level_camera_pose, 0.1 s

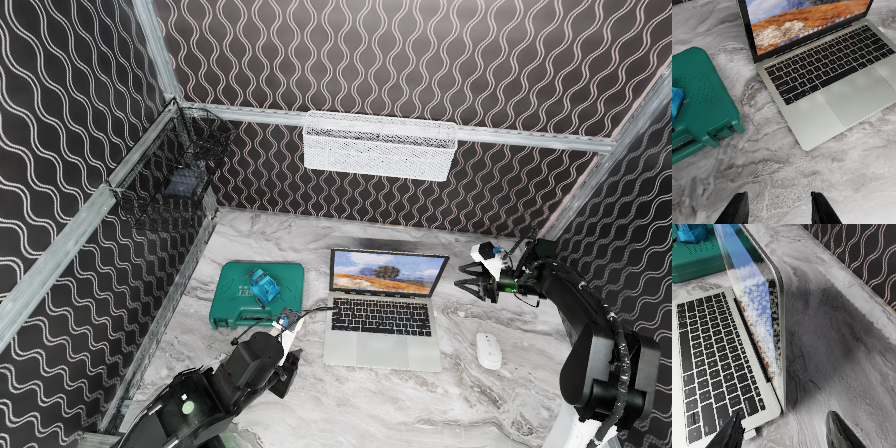R 353 724 487, -80 45 39, 45 3 89, 49. L -70 673 268, 38 65 65, 86 1 -51, 37. Camera 876, 3 74 68, 100 -3 0
R588681372420545539545503589049 L483668317538565565586501449037

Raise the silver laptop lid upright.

R590681373422545544548498588050 L483668317538565565586501448036
